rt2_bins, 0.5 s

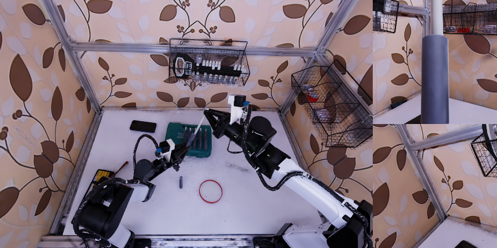R 351 -7 411, 70 71 6, 66 -63 -41, 8. L 313 66 253, 51 -82 25, -85 -53 1, 13. Camera -107 92 909, 63 -3 -77, -2 -100 3

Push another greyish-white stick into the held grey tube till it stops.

0 119 141 93 127 127 128 255 127 127 129 127 128 129 255
